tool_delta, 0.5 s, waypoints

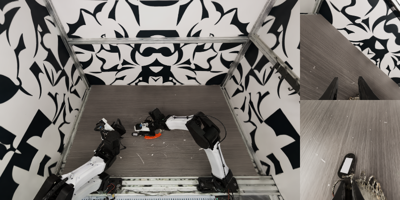R -56 879 431, -75 66 -5, -22 -18 96, 12. L -192 744 427, -11 22 97, 75 -62 23, 33. Camera 899, 0 78 63, 100 -1 0

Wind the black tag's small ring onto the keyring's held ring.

R507502460500500499521 L500500500500500500501
